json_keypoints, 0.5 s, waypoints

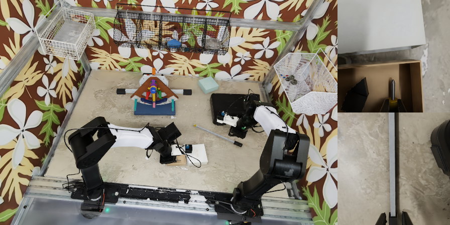R 308 -290 74, 10 21 -97, 92 -39 1, 19. L 171 -23 17, -5 -44 -89, -100 -4 8, 11. Camera -158 2 876, 57 2 -82, 8 -100 3
{"right": {"points": [296.5, -315.4, 190.9, 290.2, -282.0, 74.1, 326.3, -297.3, 74.4]}, "left": {"points": [177.6, 30.5, 124.0, 155.8, -23.5, 17.9, 186.8, -22.2, 15.4]}}

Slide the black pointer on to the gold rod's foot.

{"right": {"points": [296.5, -315.4, 190.8, 289.8, -281.8, 74.1, 326.5, -297.5, 74.3]}, "left": {"points": [184.0, 47.1, 178.7, 165.2, -8.6, 73.7, 184.9, -6.6, 71.0]}}
